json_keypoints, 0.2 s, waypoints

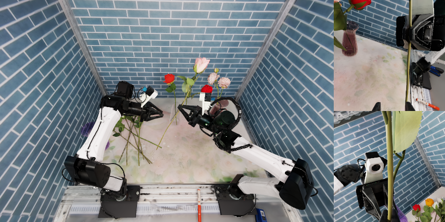R 264 -2 424, 43 86 26, 84 -27 -48, 4. L 263 93 382, 1 -95 -31, -94 -12 32, 26. Camera -145 73 876, 65 -2 -76, -1 -100 1
{"right": {"points": [212.0, -105.5, 392.9, 253.7, 1.4, 429.9, 273.5, -5.1, 418.6]}, "left": {"points": [261.9, 206.9, 419.0, 241.5, 90.2, 389.1, 284.9, 95.6, 374.2]}}

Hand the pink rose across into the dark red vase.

{"right": {"points": [210.6, -124.0, 395.3, 260.9, -19.4, 427.5, 277.2, -26.4, 418.3]}, "left": {"points": [258.3, 235.8, 412.5, 239.0, 120.5, 377.0, 280.2, 128.8, 357.8]}}
